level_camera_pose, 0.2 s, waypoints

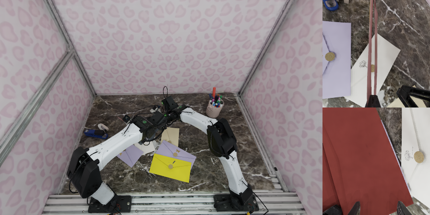R -76 759 471, -85 48 -23, 47 88 9, 41. L -121 711 416, -35 79 50, 59 -23 77, 1. Camera 890, 0 77 63, 100 0 0
R481690368415548477547588509041 L470678354465579550559477577001

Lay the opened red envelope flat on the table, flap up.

R481690368415548478547588510041 L470677354466579551559476577000
